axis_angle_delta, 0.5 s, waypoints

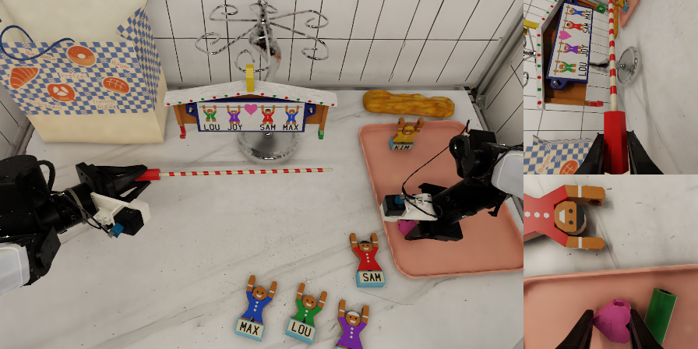R 336 -297 27, 6 37 -93, 100 0 7, 35. L 374 208 155, 64 -72 -26, -40 -2 -92, 20. Camera 4 5 714, 56 -1 -83, -1 -100 1

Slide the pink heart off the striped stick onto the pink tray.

right position: -1.6 0.3 -0.8; rotation: 0.30 0.95 -0.01 3.5; gripper: 0.0
left position: 0.0 0.0 0.0; gripper: 0.0
